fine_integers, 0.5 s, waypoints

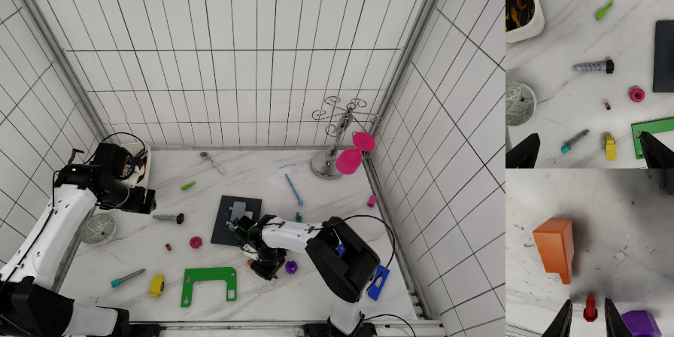R 181 -116 18, -10 -11 -99, 77 -64 0, 33. L 304 274 231, 34 -4 -94, -13 -99 -1, 94. Camera -126 -65 893, 65 0 -76, 0 -100 -1
18090,-11604,1770,27872,12982,-2074,3256,30393,27431,23142,30719,-2036,5354,9360

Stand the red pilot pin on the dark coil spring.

18261,-11623,1575,27860,12991,-2054,2915,30360,27475,23173,30668,-2066,5440,9360
